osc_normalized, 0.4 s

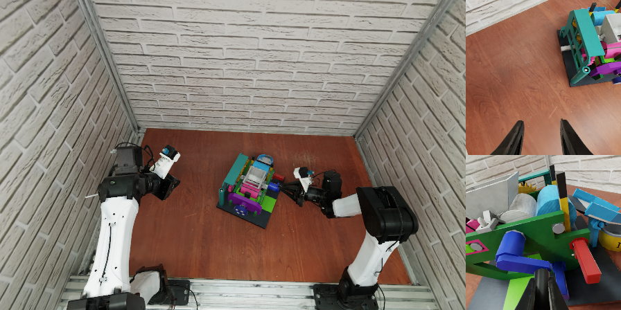R 366 -129 87, 36 90 -24, 88 -41 -24, 14. L 285 274 252, 57 -36 -73, -53 -85 0, 38. Camera -111 93 905, 61 -2 -79, 2 -100 4

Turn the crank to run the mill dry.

[0.036, -0.009, 0.172, 0.023, 0.027, 0.040, 0.77, 0.000, 0.000, 0.000, 0.000, 0.000, 0.000, 0.17]
